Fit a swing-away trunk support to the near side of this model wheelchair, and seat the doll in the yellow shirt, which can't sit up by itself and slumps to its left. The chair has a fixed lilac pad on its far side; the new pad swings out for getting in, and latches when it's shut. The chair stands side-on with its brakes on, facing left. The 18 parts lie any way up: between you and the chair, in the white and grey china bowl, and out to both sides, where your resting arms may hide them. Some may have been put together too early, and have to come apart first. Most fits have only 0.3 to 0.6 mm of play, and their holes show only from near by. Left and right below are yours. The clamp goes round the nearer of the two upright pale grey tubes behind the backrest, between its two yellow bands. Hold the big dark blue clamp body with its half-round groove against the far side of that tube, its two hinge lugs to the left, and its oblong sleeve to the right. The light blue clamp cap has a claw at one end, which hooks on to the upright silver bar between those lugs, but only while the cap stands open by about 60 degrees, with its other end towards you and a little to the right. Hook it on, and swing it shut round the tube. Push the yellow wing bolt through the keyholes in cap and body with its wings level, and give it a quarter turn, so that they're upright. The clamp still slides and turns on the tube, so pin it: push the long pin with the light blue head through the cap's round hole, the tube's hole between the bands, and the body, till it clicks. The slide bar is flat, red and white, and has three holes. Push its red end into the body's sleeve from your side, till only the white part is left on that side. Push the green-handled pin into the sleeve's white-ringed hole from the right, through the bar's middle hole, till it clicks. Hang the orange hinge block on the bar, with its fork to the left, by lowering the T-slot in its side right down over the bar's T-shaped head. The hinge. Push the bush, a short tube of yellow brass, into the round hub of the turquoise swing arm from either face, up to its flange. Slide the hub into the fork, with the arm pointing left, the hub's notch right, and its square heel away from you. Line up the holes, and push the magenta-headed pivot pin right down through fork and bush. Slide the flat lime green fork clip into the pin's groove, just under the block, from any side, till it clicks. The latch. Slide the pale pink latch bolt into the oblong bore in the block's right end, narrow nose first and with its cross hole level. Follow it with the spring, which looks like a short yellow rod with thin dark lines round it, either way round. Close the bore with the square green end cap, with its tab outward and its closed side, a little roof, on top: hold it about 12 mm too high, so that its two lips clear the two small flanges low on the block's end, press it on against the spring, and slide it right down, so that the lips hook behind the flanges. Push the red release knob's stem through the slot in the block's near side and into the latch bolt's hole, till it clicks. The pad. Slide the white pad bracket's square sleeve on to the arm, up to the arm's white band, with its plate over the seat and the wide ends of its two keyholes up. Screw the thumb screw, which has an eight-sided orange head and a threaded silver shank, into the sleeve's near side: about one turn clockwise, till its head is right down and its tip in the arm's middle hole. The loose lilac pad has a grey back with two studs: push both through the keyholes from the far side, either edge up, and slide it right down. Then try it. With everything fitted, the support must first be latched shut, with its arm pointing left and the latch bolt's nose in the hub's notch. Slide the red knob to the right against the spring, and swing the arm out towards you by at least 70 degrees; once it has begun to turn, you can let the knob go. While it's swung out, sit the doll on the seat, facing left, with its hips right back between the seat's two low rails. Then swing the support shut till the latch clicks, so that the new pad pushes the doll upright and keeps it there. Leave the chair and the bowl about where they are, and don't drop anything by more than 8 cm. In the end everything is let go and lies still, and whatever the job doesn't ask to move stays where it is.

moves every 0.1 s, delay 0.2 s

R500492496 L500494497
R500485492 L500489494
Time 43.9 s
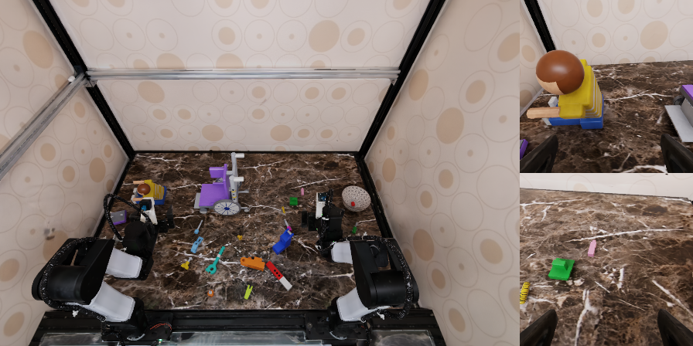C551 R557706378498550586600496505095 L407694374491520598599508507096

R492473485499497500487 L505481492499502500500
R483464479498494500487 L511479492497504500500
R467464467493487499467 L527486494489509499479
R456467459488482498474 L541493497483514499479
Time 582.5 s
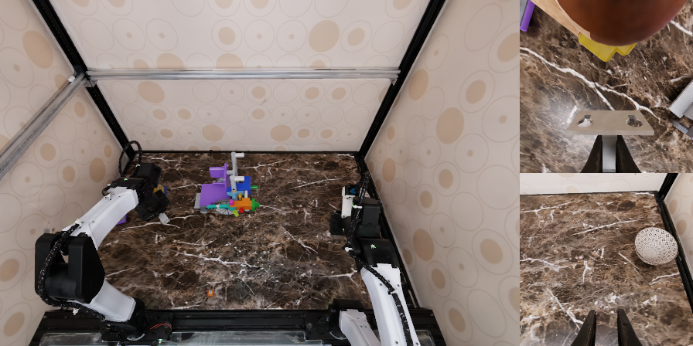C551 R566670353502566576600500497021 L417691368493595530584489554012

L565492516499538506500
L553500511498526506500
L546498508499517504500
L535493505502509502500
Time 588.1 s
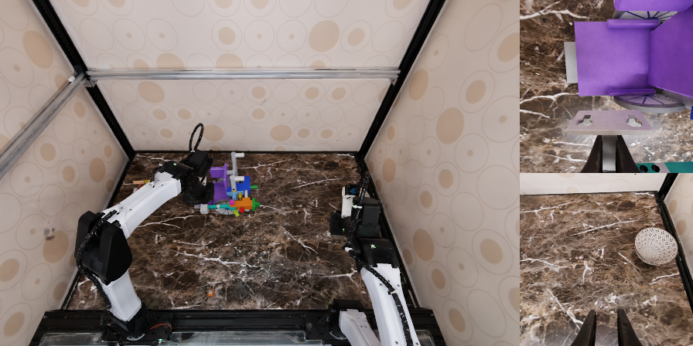C551 R566670353502565576600500497021 L453686375506595530600493502012

L498498500503498501500
L498498500503498501500
L498497500
L498496500
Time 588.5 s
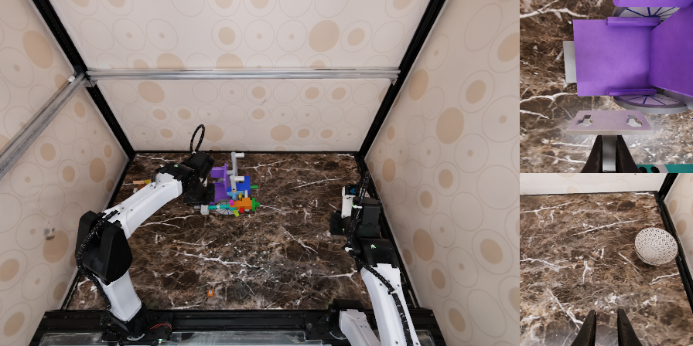C551 R566670353502565576600500497021 L453687375505595531600493503012

L499497500
L499498500
hold
hold
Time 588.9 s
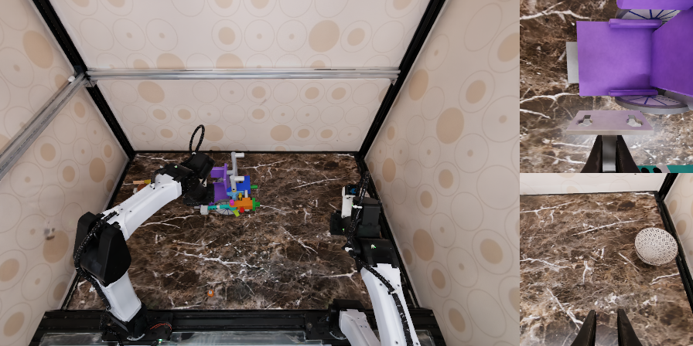C551 R566670353502565576600500497021 L453687375505595532600494504012

hold
hold
hold
hold
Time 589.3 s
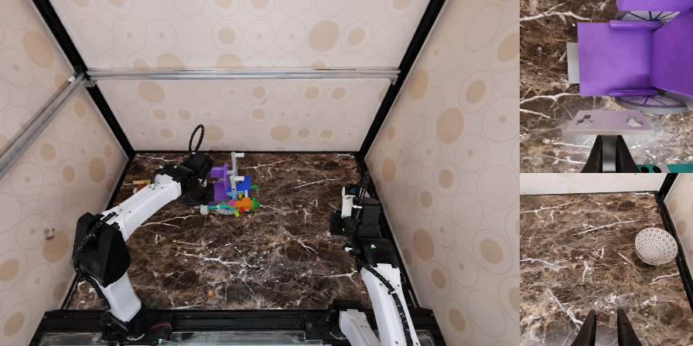C551 R566670353502565576600500497021 L453686375505594533600493504012

L500500499500499499500
L501500497500497498500
L502500498
L503500499
L504500500
L504500500
L504500500
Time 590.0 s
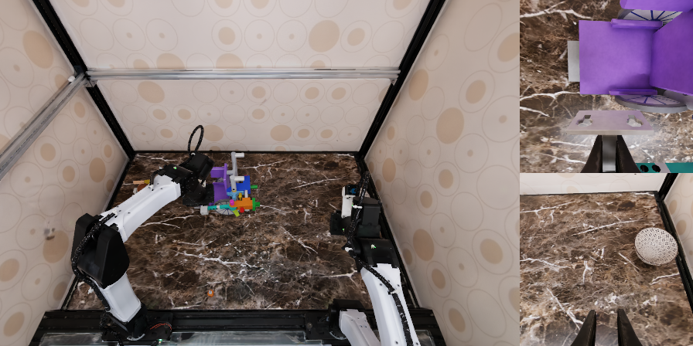C551 R566670353502565576600500497021 L453686374505594533599492506012

L504500501
L503500501
L503500501
L502500501
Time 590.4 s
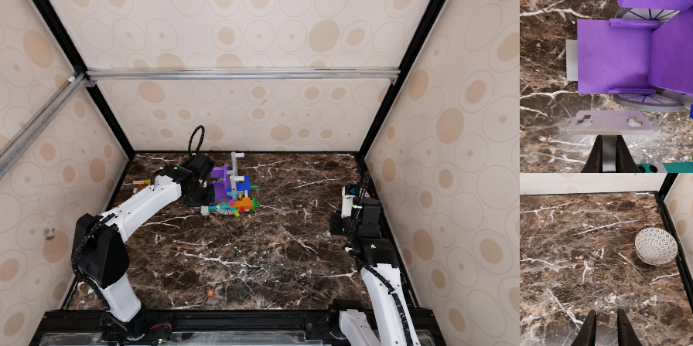C551 R566670353502565576600500497021 L454686374505594533599492507012

L502500501
L502500502
L502500502
L502500502
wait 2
L500502500
L500503500
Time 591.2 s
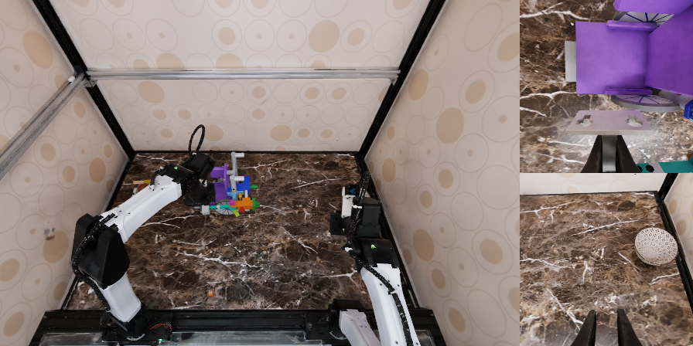C551 R566670353502565576600500497021 L454685375506594534599491507012

L500503500
L500503499
hold
hold
hold
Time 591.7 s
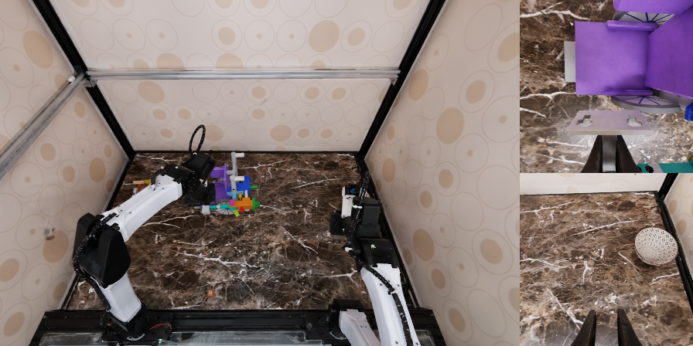C551 R566670353502565576600500497021 L454686375506594533599492507012

L502500499500500502500
L505499499
L504499499500499503500
L504499500
L504499501
L506499501
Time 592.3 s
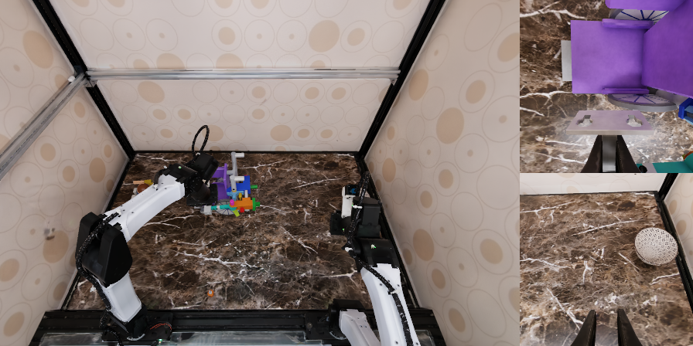C551 R566670353502565576600500497021 L456686374504594533600493506012

L507499501
L507499501
L508499501
L509500501
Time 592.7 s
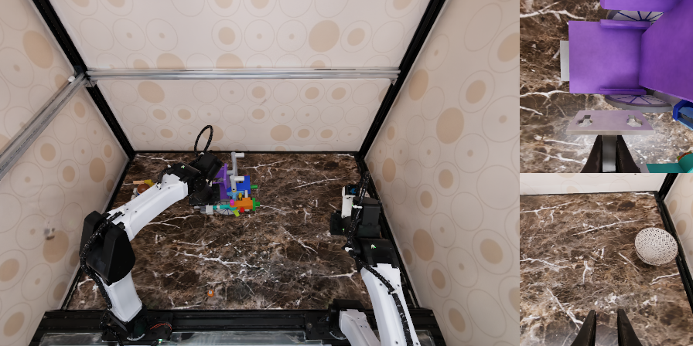C551 R566670353502565576600500497021 L458685375503594533600494507012

L509499501
L506499500
L503500500
hold
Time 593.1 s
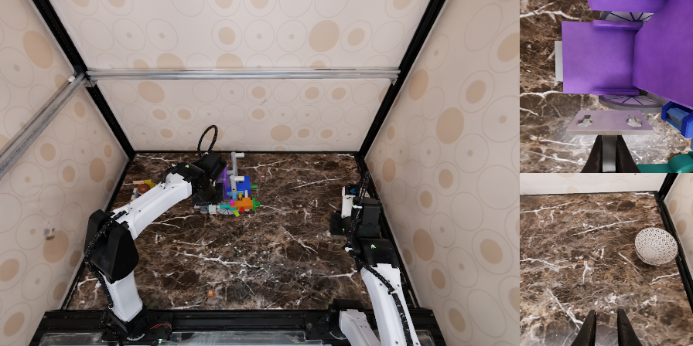C551 R566670353502565576600500497021 L461685375503594533600495507012

hold
L501500499
L501499499
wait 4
L501499500501500500514
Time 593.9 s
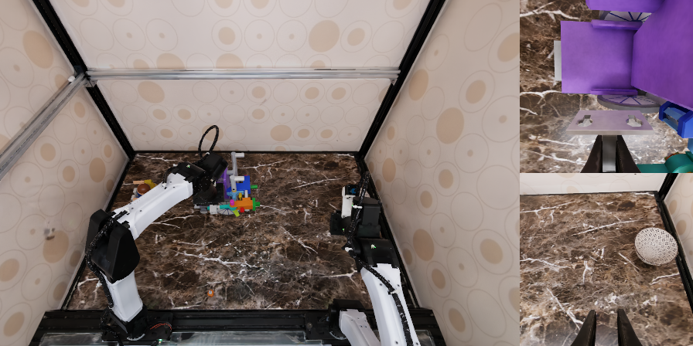C551 R566670353502565576600500497021 L461685375502594533600495508012

L501499500501500500508
hold
hold
L498499501
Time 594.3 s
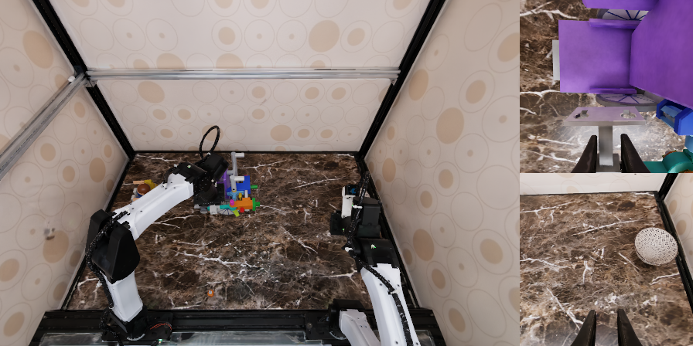C551 R566670353502565576600500497021 L462685374503594533600495507020

L498499501
L498499501
L498499501
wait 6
L499487494
L499474489
L505476466494510503500
L512480445490520506500
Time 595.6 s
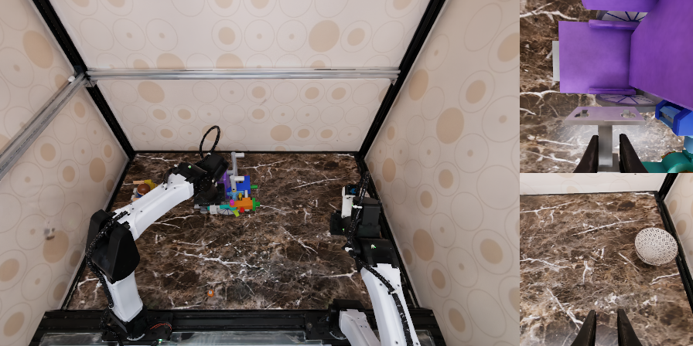C551 R566670353502565576600500497021 L461685374502594534600495508020

L515499422483531510500
L513515409478538513500
L504528403473541515500
L499531402472543515500
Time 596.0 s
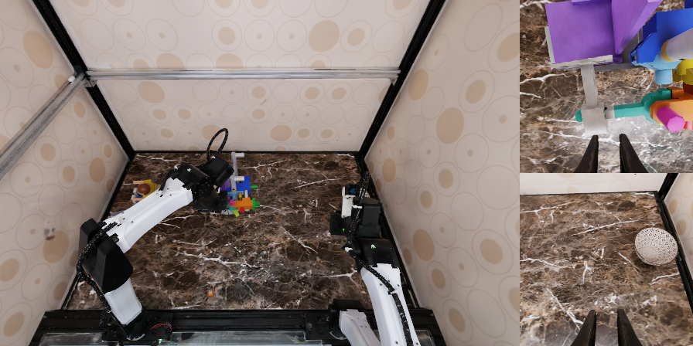C551 R566670353502565576600500497021 L466679360503596527599500490020

L496527405472543514500
L494523406473542513500
L494520415475538511500
L493520423477534510500
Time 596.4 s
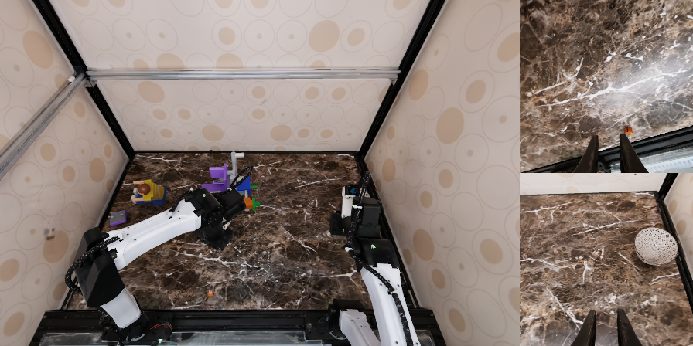C551 R566670353502565576600500497021 L468690328492600502582508444020

L491523443482524508500
L489527457486517506500
L489526473490509503500
L494522484493504501500
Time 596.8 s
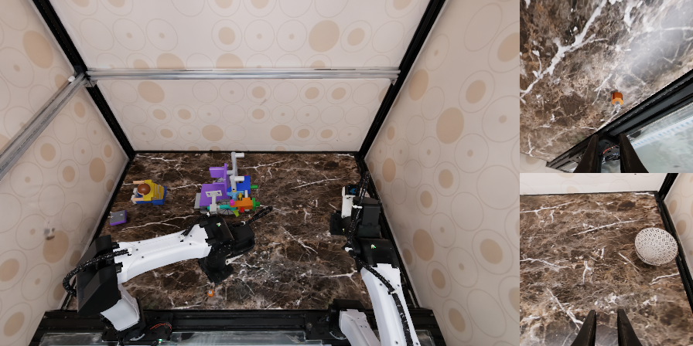C551 R566670353502565576600500497021 L465698309480598490561504421020

L499512491495502499500
L502505493496502498500
L501501493496502499500
L499500492495502500500
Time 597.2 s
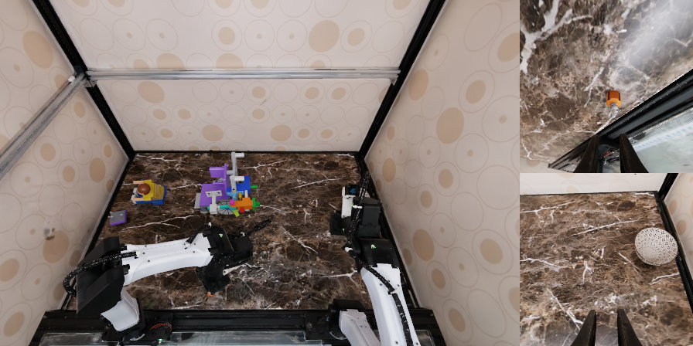C551 R566670353502565576600500497021 L464703307479597488560503420020

L498499491495501501500
L497499491495501501500
L497499492496501501500
L496499494497501502500
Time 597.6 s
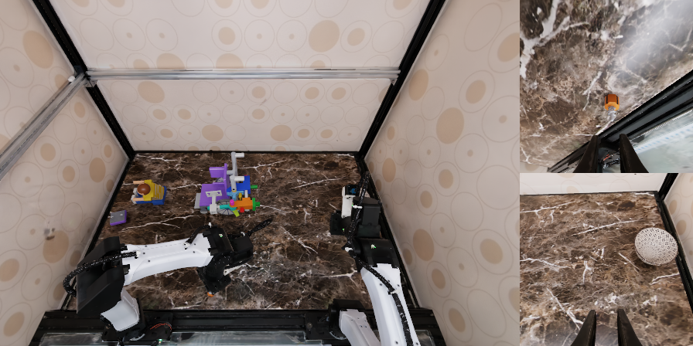C551 R566670353502565576600500497021 L465704306481597488560501420020

L496499495498501502500
L497500497
L498500499
hold
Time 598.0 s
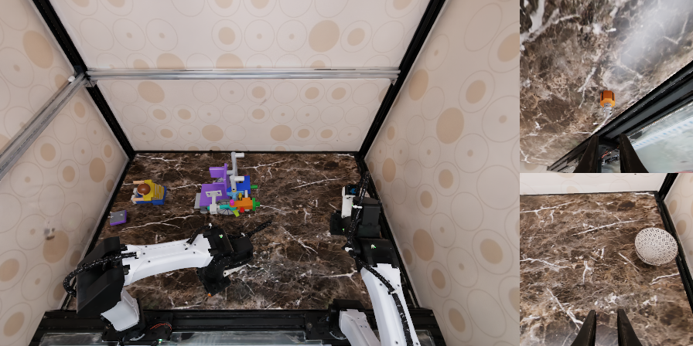C551 R566670353502565576600500497021 L464703305480597485559500419020

hold
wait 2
L498509500
L496516499500499499500
L497517500
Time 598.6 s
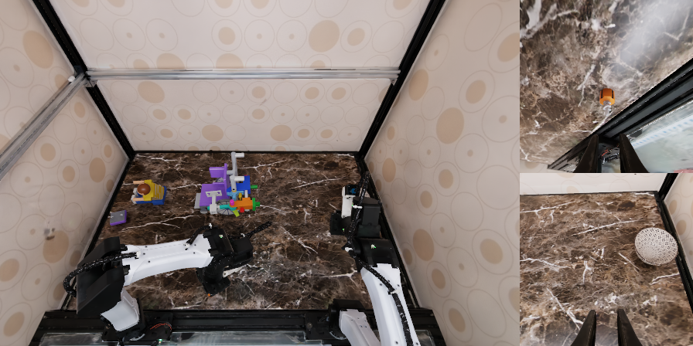C551 R566670353502565576600500497021 L463704304479597485559500419020

L502516502501499497500
L506513504502499495500
L506513503502500496500
L505512503502499496500
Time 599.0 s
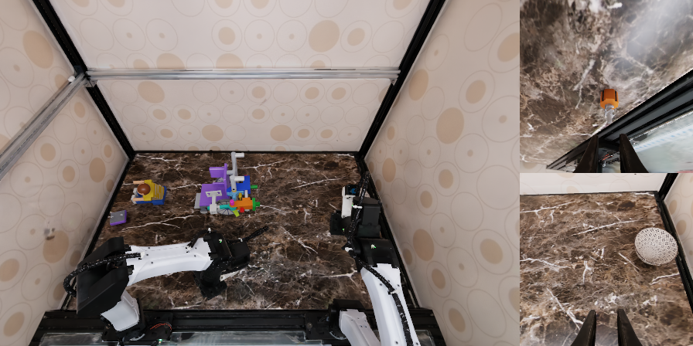C551 R566670353502565576600500497021 L460709303477596484559500419020

L506510504502499496500
L505511504502499496500
L505510503502499497500
L504510503501499497500
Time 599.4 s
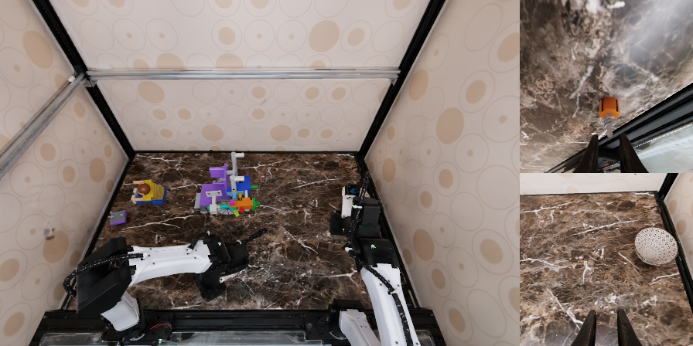C551 R566670353502565576600500497021 L460712303478596484559500419020

L505507504501499497500
L505505504
L505503503
L505503503
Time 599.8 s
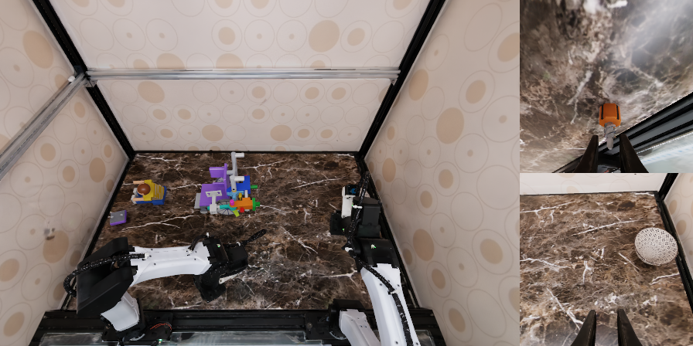C551 R566670353502565576600500497021 L460713303479597485559500419020

L504503503
L503502502
L502502502
L501502501
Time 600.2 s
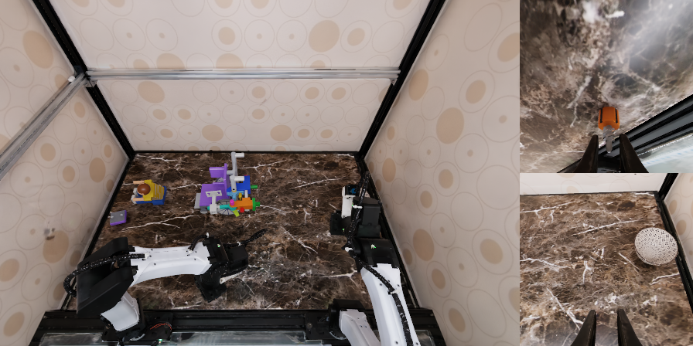C551 R566670353502565576600500497021 L461714303481597485559499419020

hold
hold
hold
hold
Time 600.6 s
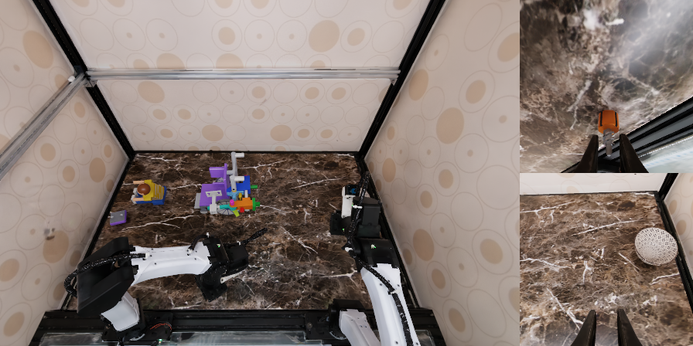C551 R566670353502565576600500497021 L461714304482597485559499419020

L499500500500500500495
L499500500500500500495
L499500500500500500491
L500500500500500500492
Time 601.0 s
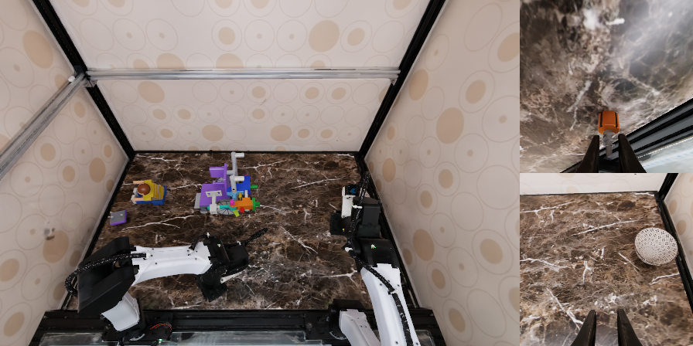C551 R566670353502565576600500497021 L461714304481597485559499419015

L500499500500500500494
L500499500500500500495
L500499500500500500495
L500499500500500500495
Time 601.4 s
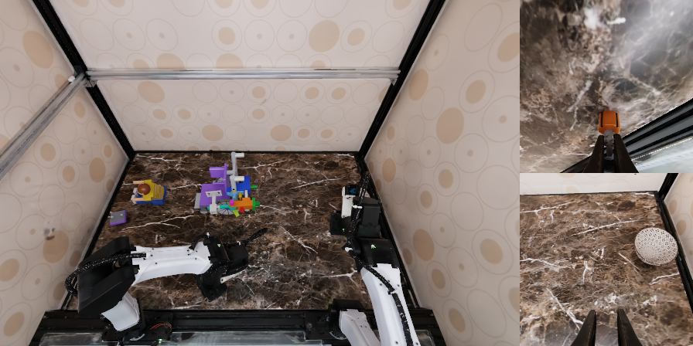C551 R566670353502565576600500497021 L461714304481597485559499419009

L500499500500500500505
hold
hold
hold
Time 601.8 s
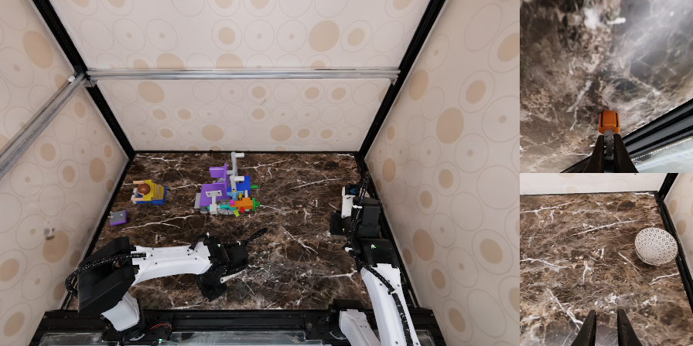C551 R566670353502565576600500497021 L461714304481597485559499419009

R493499499505495496500 L501486500
R487498497510490492500 L501473501500501499500
R477498495517483486505 L509462508502507486500
R470495495523477482505 L517457515503513473500
R462492500529472478507 L522456522508520463500
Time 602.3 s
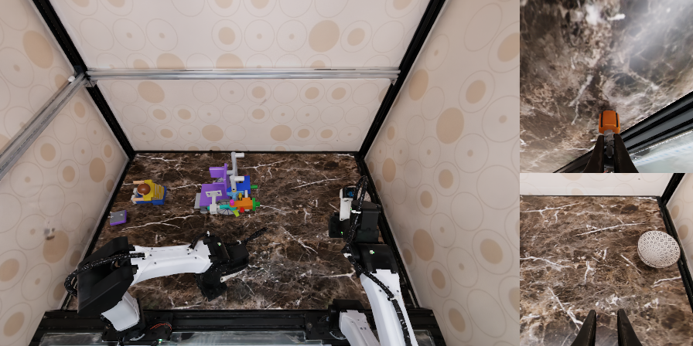C551 R562671351499560580600495505022 L462710304483597485558498419009

R457489505533468475500 L527459525511526458500
R451484508536465474507 L532463527515531456500
R448480509537464473505 L538463529518533454500
R444475506539462473500 L544459531521534451500
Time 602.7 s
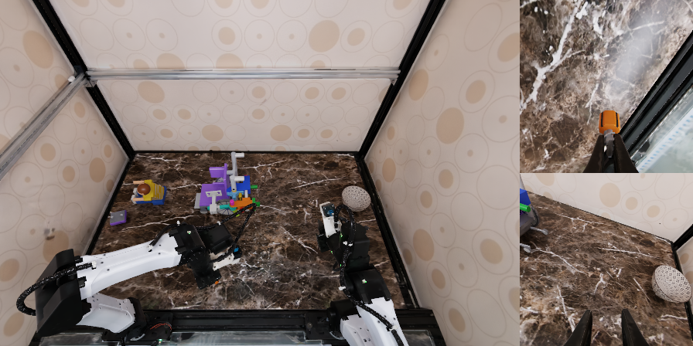C551 R550673349482539590590470531031 L466697311519598493541486410009

R441471502541461474500 L548455531523534449500
R440473496542460474500 L546450530525534450500
R441475490543460474500 L543446529527534450500
R443476483545460475500 L535445525527531454500
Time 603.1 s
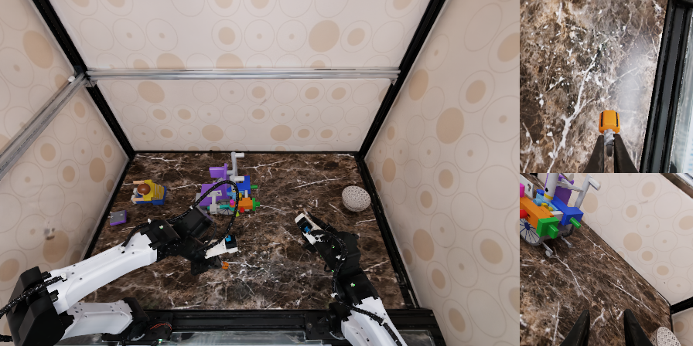C551 R534672351455519587563437546033 L474689321557582497512489401009

R445476477547461476500 L528447520527529457500
R449479469550461478500 L521453514525526463500
R453482463552462480500 L515460510523523468500
R460486458552464483500 L510466505520518474500
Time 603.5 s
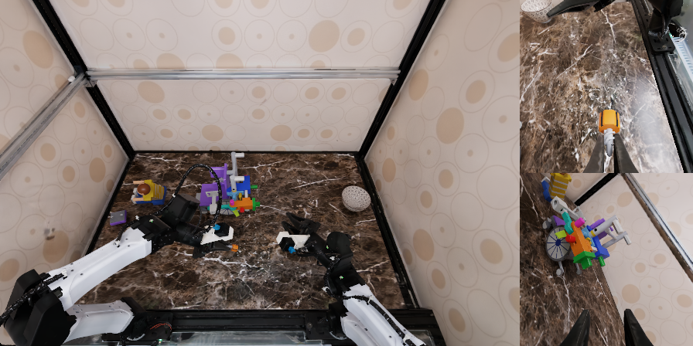C551 R520670348431506572532413538033 L479678329581559496491506401009

R464488455552466485500 L507471503517515478500
R470489455550470489500 L507478500513511484500
R473492456546473491500 L506483499510508489500
R474494465536479494500 L505488498507506493500
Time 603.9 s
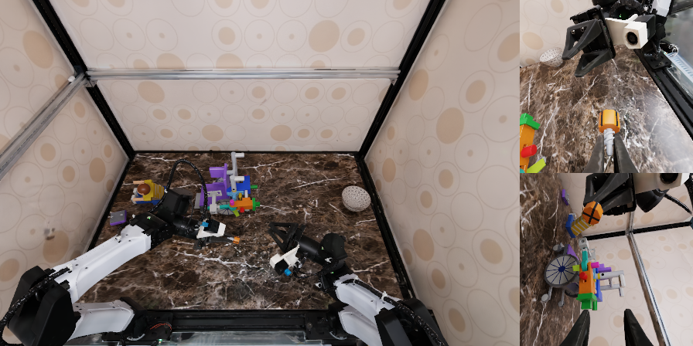C551 R507670338409495541505400500033 L481671332591540492481524405009

R473494475528485497500 L504491499505505494500
R475495487518491498500 L504491499505504495500
R477493497511496500500 L504492500504503495500
R486491503508500501500 L503493500504502496500
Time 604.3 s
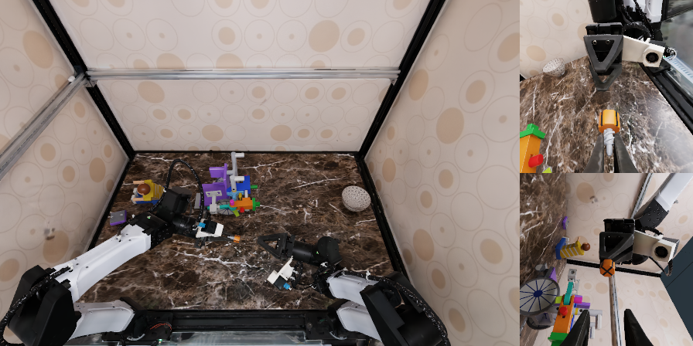C551 R500670329403492522502403475033 L481670332592537490479527406009

R492495505504502501500 L502495500503502497500
R497498506502502500500 L501498499
R498498504
R497499504
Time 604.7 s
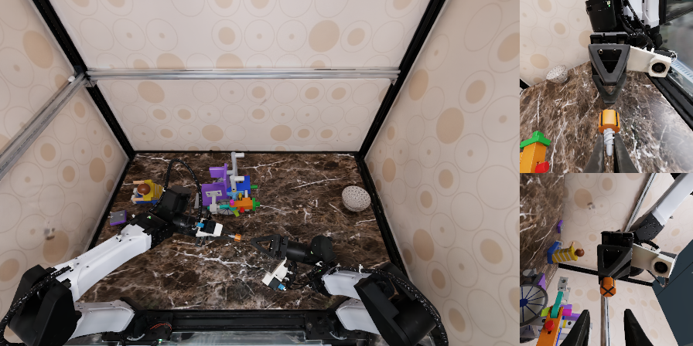C551 R496669328402490518503405468033 L482668332593534489478531408009

R497499504
R498499503
R499500502
hold
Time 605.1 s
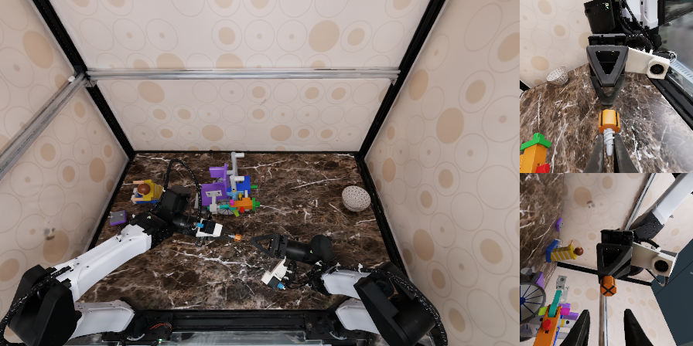C551 R496668329402490519503406466033 L482668332594533489477532408009

hold
hold
R499502500
hold
hold
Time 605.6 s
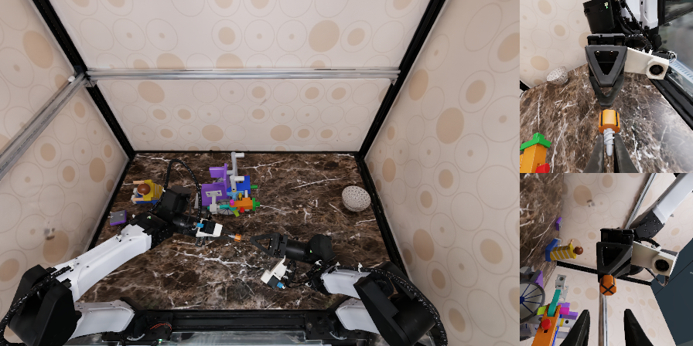C551 R496668329402490519503406466033 L482668332594533489477532408009

hold
R492500501
R485498502
R485498503
R487498505
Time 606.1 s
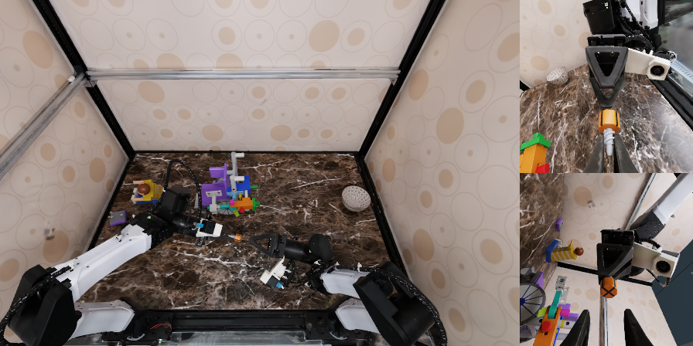C551 R494668329402490518503406467033 L482668332594534489477532408009

R489499505499503499500
R489499504
R491499504
R492500504
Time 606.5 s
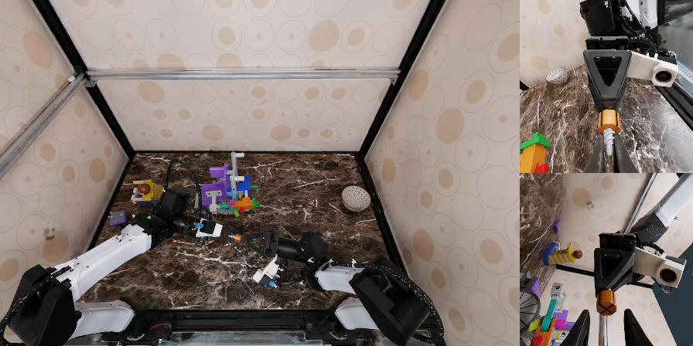C551 R489667329402491518503406467033 L482668332593534489477532408009

R492500503
R492500503
R494499502
R497500502
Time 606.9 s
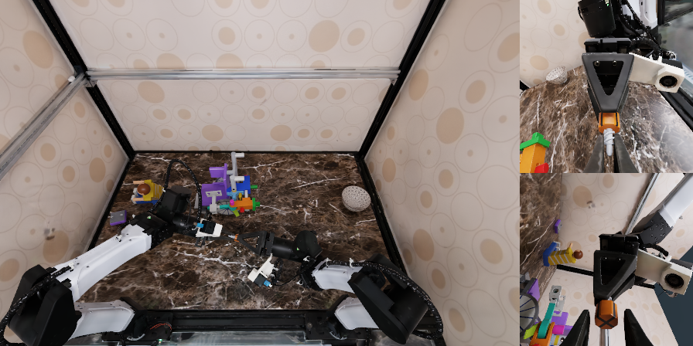C551 R486667330402491519502405468033 L482668332593534489477531408009

hold
hold
hold
R500499500500500500495
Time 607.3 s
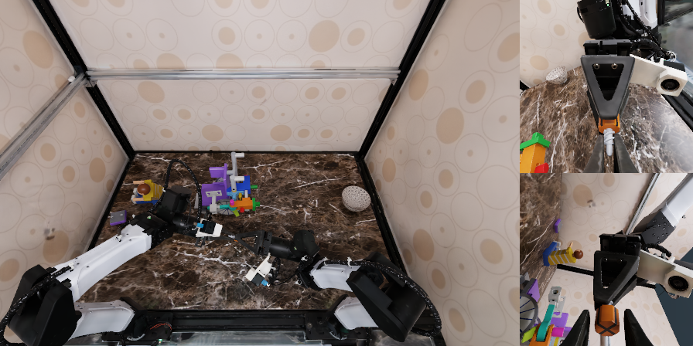C551 R485667331402491520502405468033 L482668332593534489477531408009

R500499500500500500495
R500499500501500500490
R500499500501500500490
R500499500501500500490
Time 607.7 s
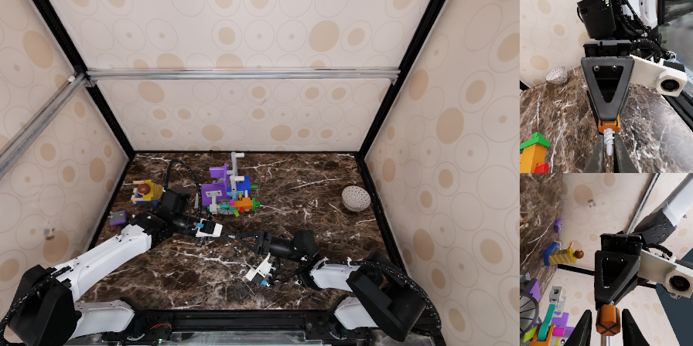C551 R485667331402492520501405468026 L482668332593534489477531408009

R500499500500500500490
R500499500500500500490
R500499500500500500491
R500499500500500500495
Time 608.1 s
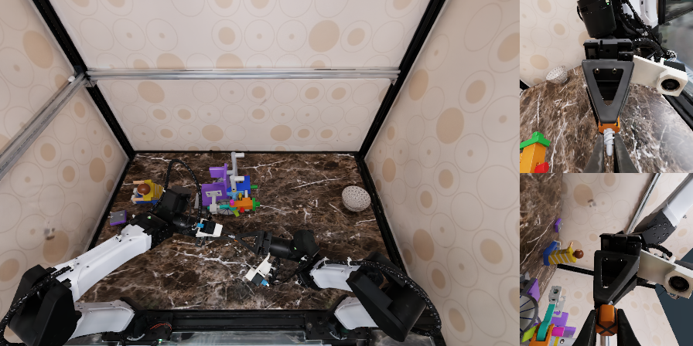C551 R485667331402492520501405467019 L482668332593534489478531408009

R500499500500500500495
R500499500500500500495
R500499500500500500505
hold
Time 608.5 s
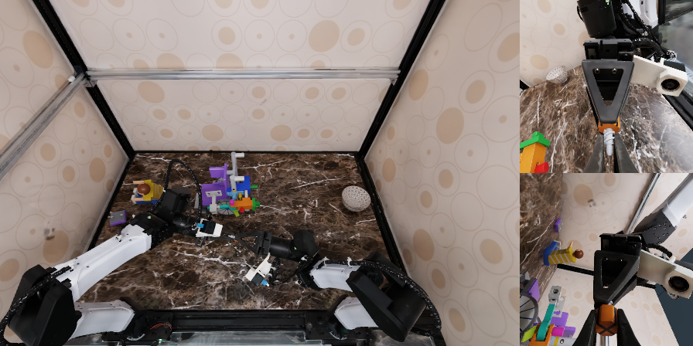C551 R485667331402492520501405467019 L482668332593534489478531408009

hold
L500499500500500500514
L500499500500500500512
L500499500500500500508
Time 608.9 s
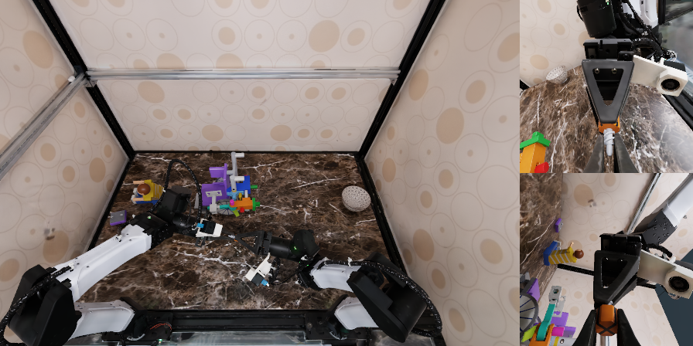C551 R485667331402492520501405468019 L482668332593534489478531408012

hold
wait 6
L490495502
L480491503
R494500510498505498500 L464487507499496502500
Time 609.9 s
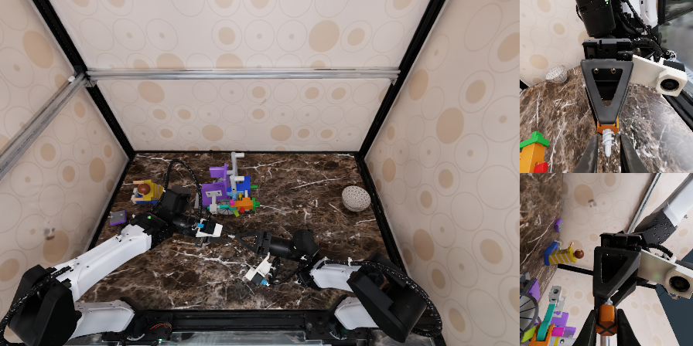C551 R485667331402492520501405468019 L482669331593535489477531408021

R487501521495511496500 L454484508498493503500
R478502535493520493500 L444490509492479507500
R474506546492527489500 L439499510487468511500
R473515553493535486500 L438507511483458511500
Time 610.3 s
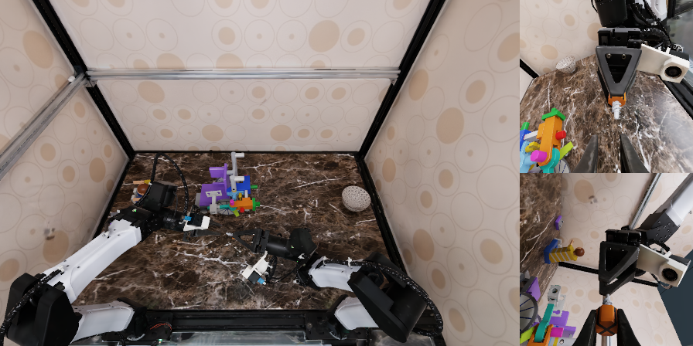C551 R482666333403493524499405469019 L470665337593537498486530406021

R474526558494540484500 L439516515479451510500
R478534554497544483500 L439522518477446506500
R483534550500546484500 L438520521478443503500
R489530539504547487500 L436516523481441499500
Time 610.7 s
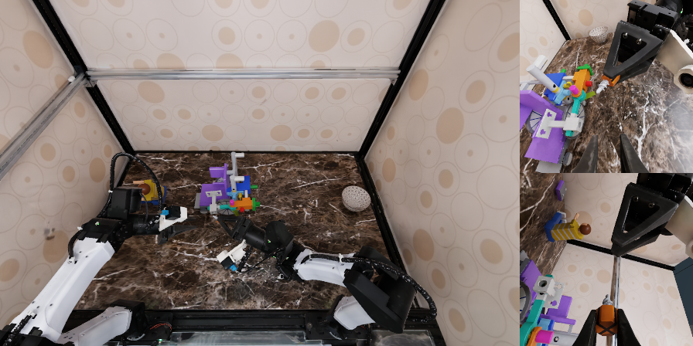C551 R469665347416502554482405476019 L449664341581548534528520406021

R493527531507547489500 L434513525484440497500
R499527519507546491500 L433511524486440495500
R504524510508544494500 L432509522488441494500
R510520502508541497500 L436507519491445495500
